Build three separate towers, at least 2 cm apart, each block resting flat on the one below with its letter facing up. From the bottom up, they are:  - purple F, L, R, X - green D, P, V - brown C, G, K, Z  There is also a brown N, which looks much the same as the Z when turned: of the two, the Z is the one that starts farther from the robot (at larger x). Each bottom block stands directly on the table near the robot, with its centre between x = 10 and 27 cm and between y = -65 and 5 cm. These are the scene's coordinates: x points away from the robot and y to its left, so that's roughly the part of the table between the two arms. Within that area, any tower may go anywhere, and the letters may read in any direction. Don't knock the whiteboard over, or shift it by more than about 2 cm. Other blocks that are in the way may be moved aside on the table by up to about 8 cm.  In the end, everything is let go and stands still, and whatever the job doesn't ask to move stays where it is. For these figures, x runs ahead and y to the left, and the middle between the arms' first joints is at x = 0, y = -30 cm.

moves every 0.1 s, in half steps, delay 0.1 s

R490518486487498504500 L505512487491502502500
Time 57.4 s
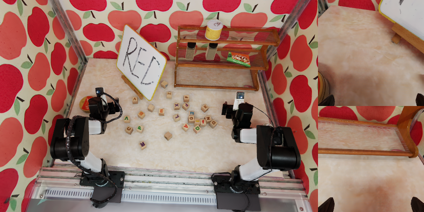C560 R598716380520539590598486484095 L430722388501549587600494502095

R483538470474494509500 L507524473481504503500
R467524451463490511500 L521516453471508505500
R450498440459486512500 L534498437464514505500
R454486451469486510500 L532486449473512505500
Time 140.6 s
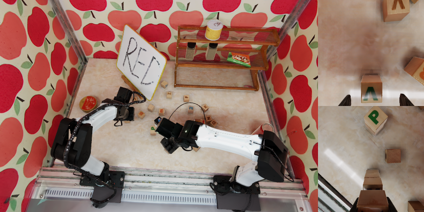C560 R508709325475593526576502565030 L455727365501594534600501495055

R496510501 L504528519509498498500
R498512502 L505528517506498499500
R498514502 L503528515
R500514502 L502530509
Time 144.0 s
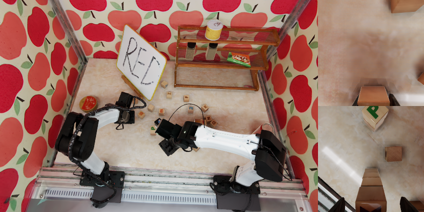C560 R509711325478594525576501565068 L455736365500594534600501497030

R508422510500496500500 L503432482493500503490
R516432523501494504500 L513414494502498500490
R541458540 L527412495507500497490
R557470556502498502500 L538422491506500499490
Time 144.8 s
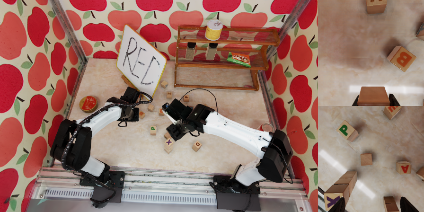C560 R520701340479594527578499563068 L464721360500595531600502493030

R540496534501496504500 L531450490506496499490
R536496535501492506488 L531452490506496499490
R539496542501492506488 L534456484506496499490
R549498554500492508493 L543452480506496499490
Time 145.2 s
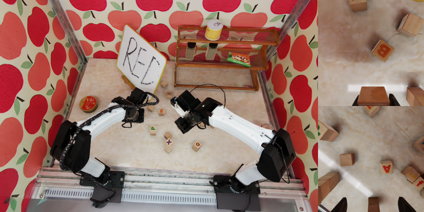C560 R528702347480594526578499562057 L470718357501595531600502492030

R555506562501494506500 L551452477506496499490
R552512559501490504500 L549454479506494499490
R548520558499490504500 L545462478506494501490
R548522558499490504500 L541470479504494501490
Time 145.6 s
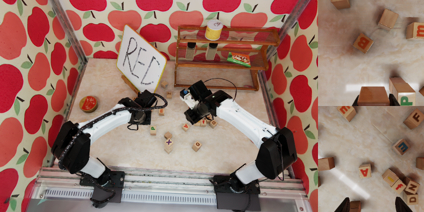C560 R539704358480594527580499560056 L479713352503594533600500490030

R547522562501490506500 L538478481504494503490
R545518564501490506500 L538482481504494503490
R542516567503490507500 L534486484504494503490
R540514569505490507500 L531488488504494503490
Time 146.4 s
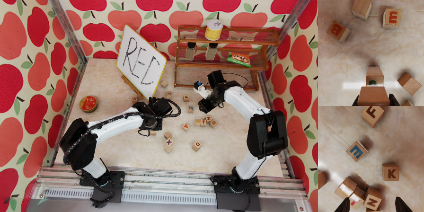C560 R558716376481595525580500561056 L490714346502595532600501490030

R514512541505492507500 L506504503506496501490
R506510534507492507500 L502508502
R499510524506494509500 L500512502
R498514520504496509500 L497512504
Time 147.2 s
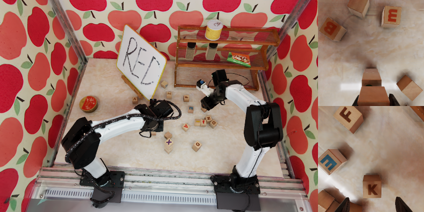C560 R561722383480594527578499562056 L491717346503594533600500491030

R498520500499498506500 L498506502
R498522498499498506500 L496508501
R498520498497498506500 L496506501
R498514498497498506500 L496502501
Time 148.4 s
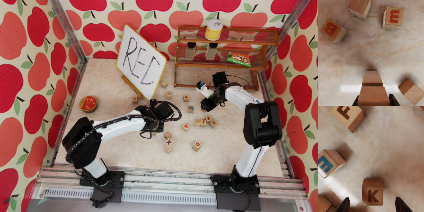C560 R561725383477593527577501563056 L491718347501594535600501492030

hold
hold
hold
hold
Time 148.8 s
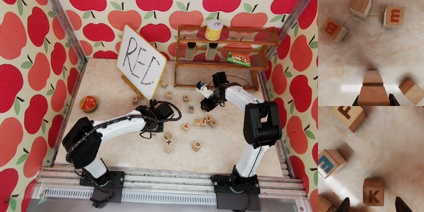C560 R561725383477594526577502564056 L491718346501594535600502492030

hold
hold
hold
R501498504
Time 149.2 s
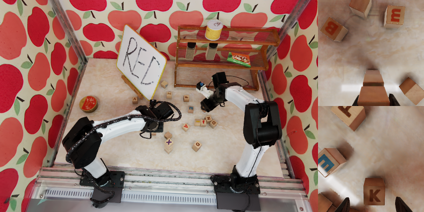C560 R561726383477594526577502564056 L491718346501594534600502492030

R500512510506500501500 L502502502
R499524514508500502500 L504506503
R497526514508498502500 L504506503
R499534506 L504506503
R498532500 L504504503
R500530498 L504506503
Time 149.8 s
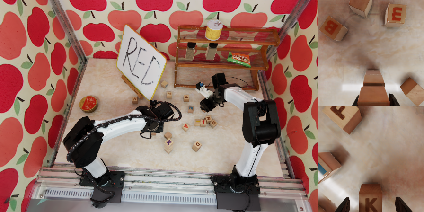C560 R561729385476593528577501564056 L491719346500594534600503492030

R499528496500500502500 L504506503
R499524496 L502508502
R500522492 L500508500
R500522488498500502500 L498510500
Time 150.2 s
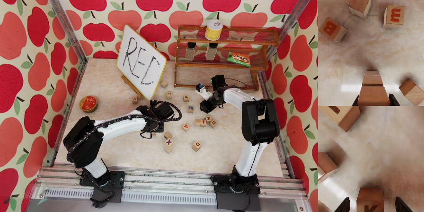C560 R561732384476593527577501564056 L491719347501594535600502492030

R500522488 L496510497
R500516492 L496510497
R500514492 L498508500
R500512492 L498506500
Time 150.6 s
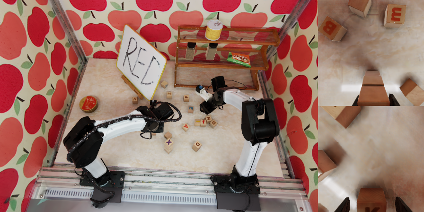C560 R561733384476593527577501564056 L491720346501594534600502492030

R500512492 L498506500
R500512492 L498504500
R499508494
hold
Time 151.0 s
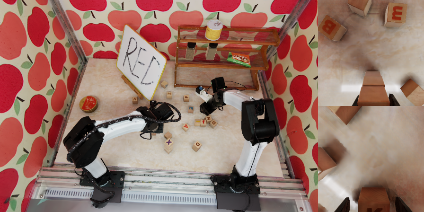C560 R561735383476593526577502564056 L491721346501594535600502492030

hold
hold
hold
hold
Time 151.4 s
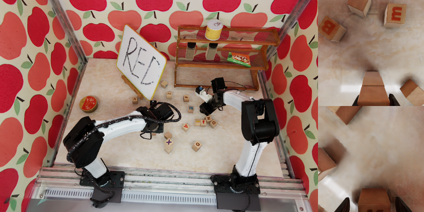C560 R561735383476593527577502564056 L491721346501594535600502492030

R500498500498500500460 L500500498498502500519
R500498500498500500460 L500500498498502500519
R500498500498500500479 L500498498498502500514
R500498500498500500488
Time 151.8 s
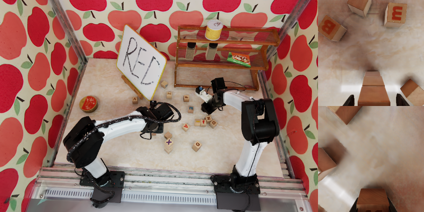C560 R561735383476593527577502564030 L491721346501594535600502492047

R500498500498500500488
R500498502500500500488
R500494498498500498490 L498494498498500502520
R501492496496500497490 L495492495498500502520
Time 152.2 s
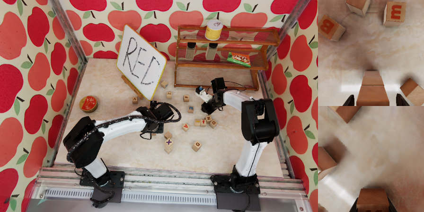C560 R561735382476594526577502564030 L491721346501594534600502491057

R502482492494500497490 L495482495497500504511
R502470490 L494470497
R505446483496498497490 L502448511504500501500
R507424475 L510430522511500498500
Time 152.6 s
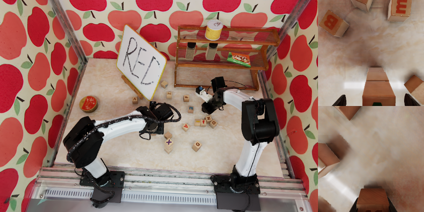C560 R561734380476595521577505564030 L489719345499595532599505491067

R517406463504496499490 L524428543517500495500
R526400452510496500490 L531436561523500494500
R531412443510496500490 L532448569525500497500
R529438422 L536472578525498499500
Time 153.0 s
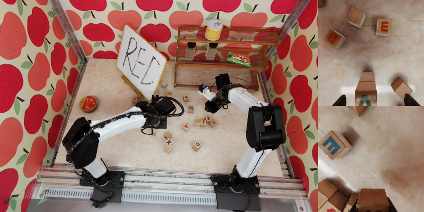C560 R565720376476594524577503564030 L494710350504592539599500489067

R524458409500498500490 L540492587524496501500
R518464406 L545504592526496501500
R504464405504498501490 L545510594527496499500
R489464408506498501490 L545510594529496497500
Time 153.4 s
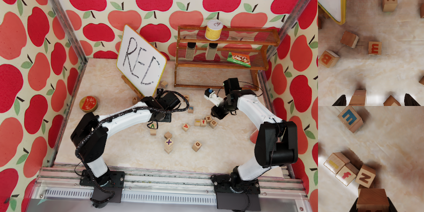C560 R568715362477594524577503564030 L500711360503589546599502489067

R479470406 L545512594529496497500
R464476412 L545514596529496497500
R455484414500498500490 L544514598531496496500
R451490415 L544516600531496496500
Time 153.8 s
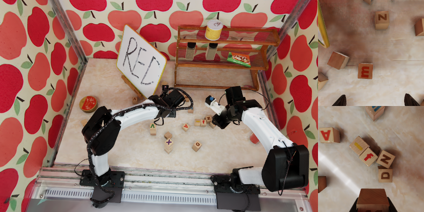C560 R563710349474593525574502567030 L506717371503584554599503489067

R471496439 L534506580527496495500
R468498443500508498490 L533506582527496495488
R463500446500510498490 L532508588529496495488
R449500435500508498490 L534514600531496496493
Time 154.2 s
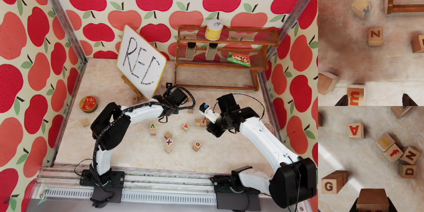C560 R555709339473594523572503569030 L511721380504579561599503489056

R466498455502510498490 L525512580525494497500
R471502462503514496490 L519510579521496496500
R474508466503514496490 L519504579519496496500
R470510464505510497490 L521504583517496495500
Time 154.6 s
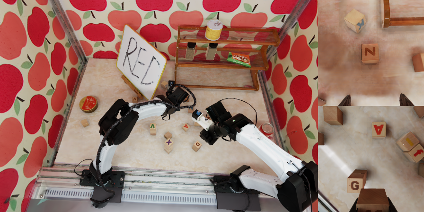C560 R547709331474594522572504570030 L514725389505575566599503490056

R480506476506512499490 L513506568513496496500
R492510490508512500490 L506508556511496498500
R498514502508512502490 L503504549509496498500
R497518504510508502490 L505504550509496498500
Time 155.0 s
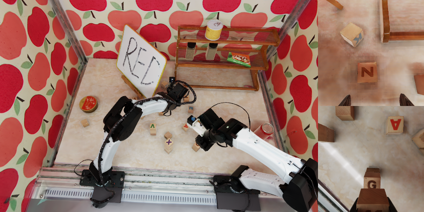C560 R544712327475595520573504568030 L514727396504573568599503490056

R495516505510506502490 L503504547509498498500
R493512507512504502490 L504506542507498497500
R494510509512504502490 L503506535507498497500
R496514509510504502490 L503504535505498497500
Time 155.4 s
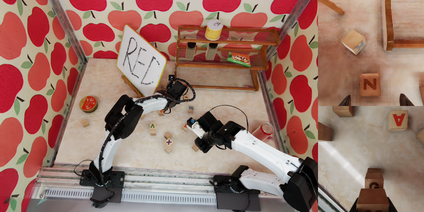C560 R543715326475595521573504568030 L514728400503572569600504491056

R498516510510504502490 L502502533505498497500
R498512510510504502490 L502502531505500497500
R498508510508504502490 L503504525
R498502510508504502490 L506504522
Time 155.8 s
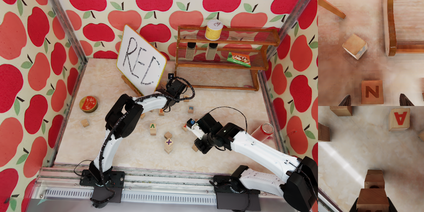C560 R543717326475594521574504567030 L513728402503572569600504491056

R498502510508504502490 L509504518505498497500
R498500508508504502490 L509504518505498495500
R498502508508504500490 L507504516
R501500506506502499490 L502500513
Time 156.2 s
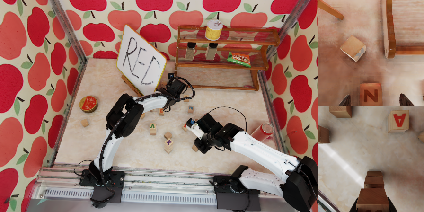C560 R543717327475594523574504567030 L514729403504572570600503491056

R499498504506502501490 L500496508
R501496504 L501494504
hold
R500496500
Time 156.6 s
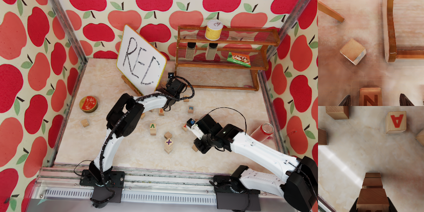C560 R543717327475594525575502566030 L514728404504571571600502492056

hold
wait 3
R498504500 L502512502
R496508501 L501520506502500498500
R496508501 L501522506
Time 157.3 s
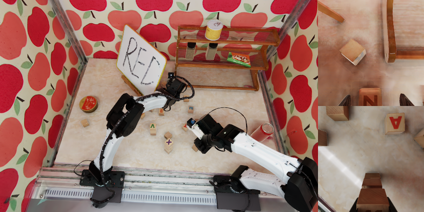C560 R543717327475593526575502566030 L514729405505570571600502492056

R498508502 L499528504
R498508500 L494530499
R500510500 L493534497
R500510498 L489538494
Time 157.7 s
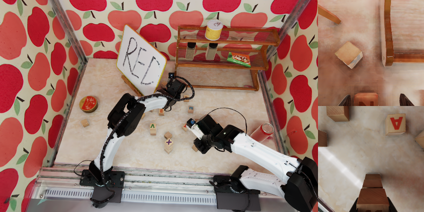C560 R543718327475593526575502566030 L515730406506569573600500492056

R500510500 L487538491495498503500
R500508500 L486540489495498505500
R500508498 L484540489493498507500
R500508498 L484536489495498507500
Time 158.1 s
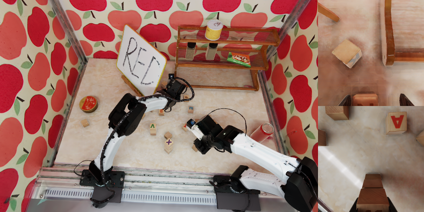C560 R543718327475593526575502566030 L515732406506569572600500492056

R500506498 L484530489495500505500
L486526489495500505500
L486524489495498505500
L487520491495498505500
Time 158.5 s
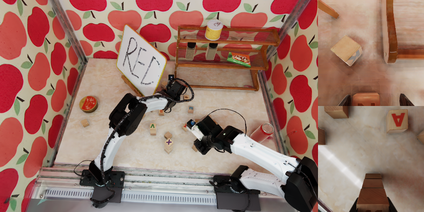C560 R543719327475593526575502566030 L515733406505569572600501492056

L487520491495498505500
L487520491495500505500
L487520491
L489514494
L494506499
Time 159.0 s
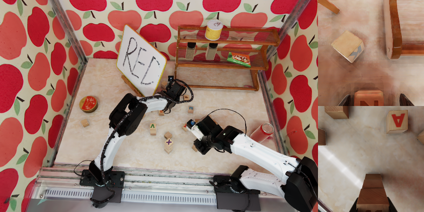C560 R543719327475593526575502566030 L514736404504571571600502492056

hold
hold
hold
hold
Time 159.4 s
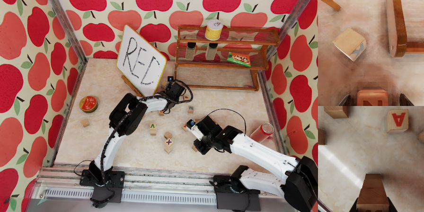C560 R543719327475593525575502566030 L513736404503571570600503492056

hold
R500500500500498500519 L502498500502500498461
R500500502500498500519 L502498500502500498461
R500500500500498500515 L502498500502500498479
L502496500502500498487
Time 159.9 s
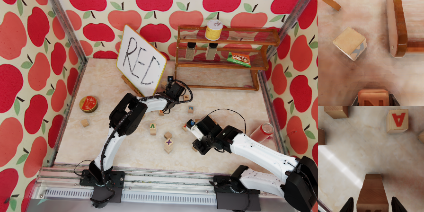C560 R543719327475593525575502566048 L513736404503571570600503492030

L502498500502500498487
L502498500500500500487
R509492494497500495500 L499484496500498500490
R517486485492500490500 L495472493498496502490
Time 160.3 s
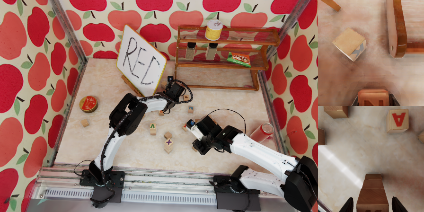C560 R543719327475594525575502566048 L513736405504571571600503492030

R519456483492502490500 L504460466498494502490
R517424487493504493500 L511448441500494502490
R514424490495506495500 L514444439500494500490
R524432492499510496500 L528434430502500498490
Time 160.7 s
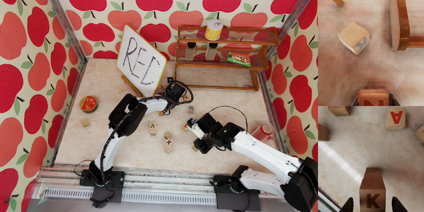C560 R544711326477594523575502566048 L514735398501573569600505493030

R534444494499516496500 L533428433505504495490
R537442499500520498500 L530426428507506495490
R532448504502518500500 L523434445507504497490
R545454511504520503500 L527434444507512497490
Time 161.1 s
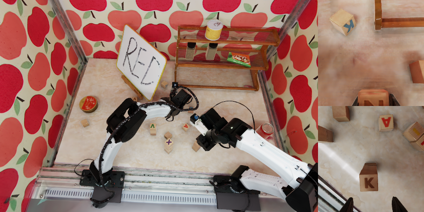C560 R547703327478594525578501562048 L519730387505573568599504488030

R560462518506522503500 L528436440505518497490
R571460524507522505500 L530436428505526497490
R550462518507512505500 L529438446505522495490
R552468518507512505500 L536438440505526495490
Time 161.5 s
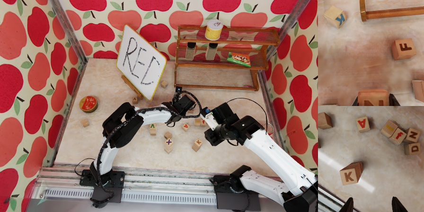C560 R557699331481593532587500549048 L522725378511572568598505479030

R557476519505514505500 L539438434503526493490
R575478525505520505500 L539438422503530494490
R554480514506512503500 L536442440503524493490
R549484511506510503500 L536442438503526493490
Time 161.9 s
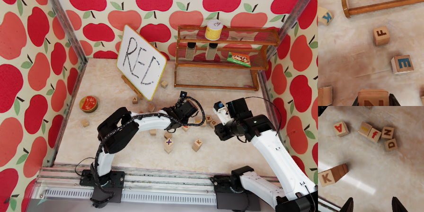C560 R569697335485592536593500537048 L527721367520572567594505467030

R550484514506510503500 L533446433503526494490
R566486519505518505500 L535444423501530494490
R546486513506512503500 L532446439501524494490
R532488512506506503500 L533446435501526494490
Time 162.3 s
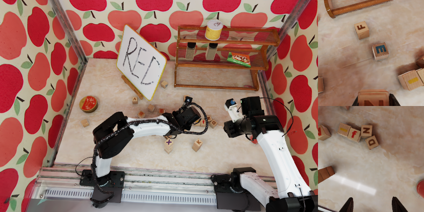C560 R578697337489592538596500528048 L530717359527572564590504458030

R526488515505504505500 L532450431501526496490
R535488519505506505500 L534450417501530496490
R525488517506504503500 L527454432501526496490
R515484517507500503500 L528454430501528496490
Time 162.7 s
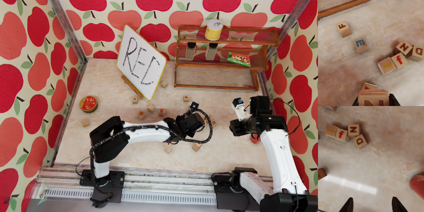C560 R585698338491592539598501522048 L536713347537571560583503445030

R509482516507500503500 L528454428500528498490
R513482515507502503500 L532452419500530498490
R508484514507502503500 L525456434501524496490
R502484511507500503500 L527454436501524494490
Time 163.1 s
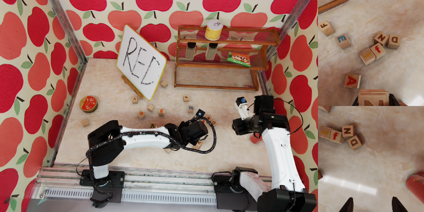C560 R587697339491591540598500520048 L540711336543572555576504435030

R498484510507498503500 L525454446501522494490
R497486507506498503500 L522454447501522494490
R497486507506498503500 L521456453499518494490
R497486507506498503500 L519466463500516492490
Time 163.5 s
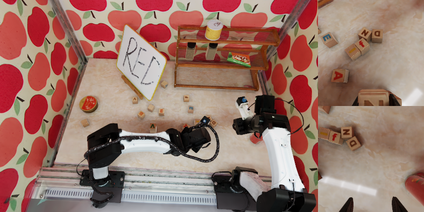C560 R587697340491591540598501520048 L542710330547572551570505429030

R497486507 L515474474500512492490
R499490506 L514478480502510492490
R500494502 L514484480502508490490
L514482482502508490490
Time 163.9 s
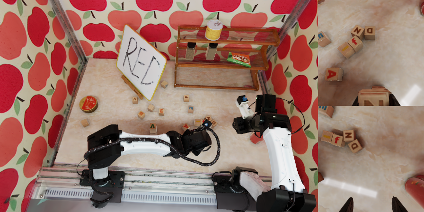C560 R586696340490590542598501521048 L543711327548573549567505426030

L515484487500506490490
L514484490500506490490
L514490490500506492490
L512492492501504494490
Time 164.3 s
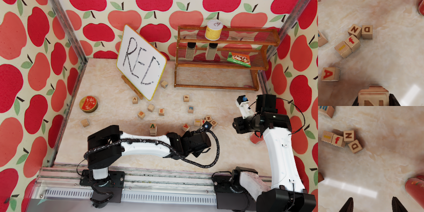C560 R586696341489590542598502521048 L543712327550572548567504426030

L512488492501504494490
L512486492501504494490
L510488492501504494490
L510490492501504494490
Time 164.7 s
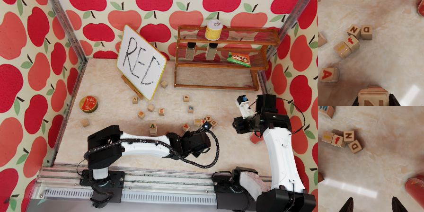C560 R586695341489590542598501521048 L543712327550572548567504426030

L510488492501504496490
L509486494
L507488495
L507488497
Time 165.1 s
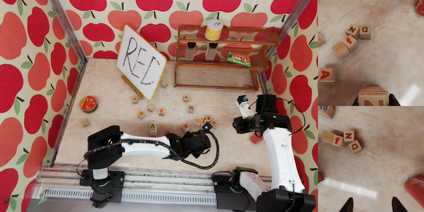C560 R586695341489590542598501521048 L544712326551571548566504425030

L506488499
L506488499
L504488501
L504488501
L504488501
L504488501
L504490501
L502494500
